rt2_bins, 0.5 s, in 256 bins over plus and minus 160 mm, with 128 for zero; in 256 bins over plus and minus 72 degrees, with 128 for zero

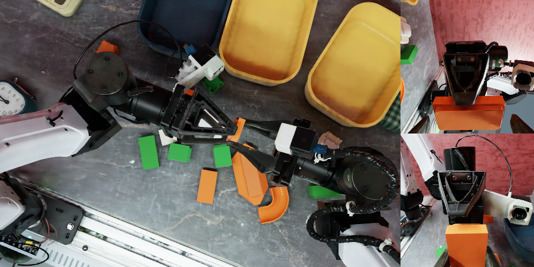R 255 -14 196, 1 100 -1, 100 -1 -1, 30. L 248 8 199, -1 -100 1, 1 1 100, 81. Camera 154 22 743, 14 4 -99, 36 -93 2

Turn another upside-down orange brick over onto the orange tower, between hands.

0 128 128 128 128 128 128 255 128 128 128 128 128 128 36
